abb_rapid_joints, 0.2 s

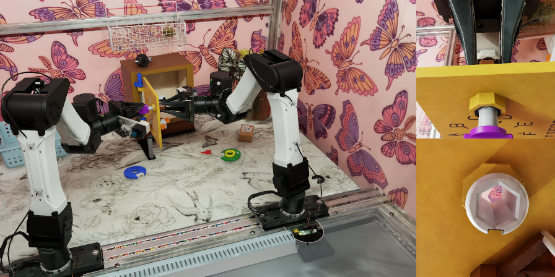R joints 17 106 48 58 -63 87, 363 -39 210, 19 98 1, 5 0 -100, 22. L joints -22 100 39 61 42 94, 361 37 211, 44 -90 2, 7 1 -100, 28. Camera -685 148 715, 82 -26 -51, -30 -95 0
T_ROB_R: MoveAbsJ [16.8,106.0,48.0,57.7,-62.6,86.9], vmax, fine, tool0;
T_ROB_R: g_MoveTo 21.6;
T_ROB_L: MoveAbsJ [-22.3,99.7,39.2,60.9,42.0,93.9], vmax, fine, tool0;
T_ROB_L: g_MoveTo 27.9;

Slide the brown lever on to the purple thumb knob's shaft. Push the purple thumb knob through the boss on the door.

T_ROB_R: MoveAbsJ [17.7,106.1,48.2,57.6,-61.7,87.0], vmax, fine, tool0;
T_ROB_R: g_MoveTo 18.9;
T_ROB_L: MoveAbsJ [-22.0,99.5,38.6,61.2,43.2,93.8], vmax, fine, tool0;
T_ROB_L: g_MoveTo 24.6;
